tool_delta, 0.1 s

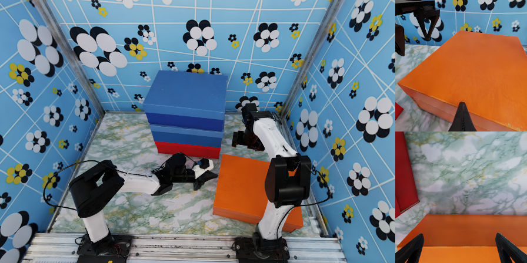R 217 722 498, 5 98 18, 98 -1 -20, 90. L 64 732 359, 96 26 11, 12 -1 -99, 0. Camera 873, -1 77 64, 100 1 0

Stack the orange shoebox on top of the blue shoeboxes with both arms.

R498508497500501495499 L495502497496497500501
